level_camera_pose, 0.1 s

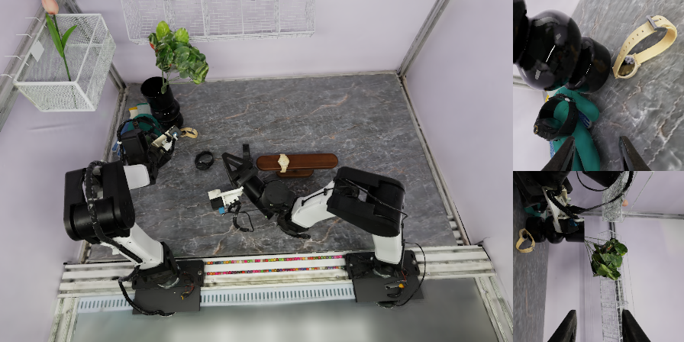R -95 652 371, -68 -15 72, 7 -99 -14, 40. L -347 781 515, -7 57 82, 61 68 -42, 38. Camera 841, -2 89 46, 100 2 0
R476663343432485572507401486040 L413695379493557582561568458038

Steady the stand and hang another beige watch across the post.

R476663343432485572507401486039 L424691380510548587523584451039
